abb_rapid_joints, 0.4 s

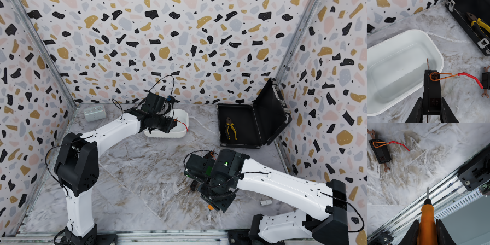R joints 63 73 68 -85 0 105, 88 -134 180, 0 -1 -100, -68 -74 1, 20. L joints -32 113 93 -28 5 1, 448 16 166, 53 -42 -74, -56 -82 7, 23. Camera -145 -12 855, 66 -4 -75, -3 -100 3
T_ROB_R: MoveAbsJ [62.8,73.0,68.2,-85.2,0.0,105.0], vmax, fine, tool0;
T_ROB_R: g_MoveTo 20.5;
T_ROB_L: MoveAbsJ [-31.9,112.9,92.6,-28.3,4.8,0.5], vmax, fine, tool0;
T_ROB_L: g_MoveTo 23.4;

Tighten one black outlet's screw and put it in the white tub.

T_ROB_R: g_MoveTo 0.0;
T_ROB_L: MoveAbsJ [-31.9,123.5,109.3,-35.7,-5.7,-7.9], vmax, fine, tool0;
T_ROB_L: g_MoveTo 0.0;
